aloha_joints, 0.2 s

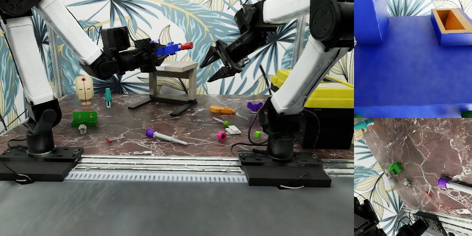R joints 18 56 46 -42 -38 70, 213 -131 205, 27 74 -62, -52 -43 -74, 50. L joints -49 82 28 62 -10 -96, 293 9 260, 77 -63 12, 1 19 98, 26. Camera -658 -73 354, 95 4 -32, 4 -100 0
[-0.862, 1.425, 0.491, 1.076, -0.182, -1.684, 0.27, 0.308, 0.971, 0.806, -0.740, -0.661, 1.224, 0.53]

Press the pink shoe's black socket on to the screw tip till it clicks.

[-0.862, 1.425, 0.491, 1.076, -0.182, -1.684, 0.00, 0.373, 1.021, 0.815, -0.811, -0.519, 1.014, 0.52]
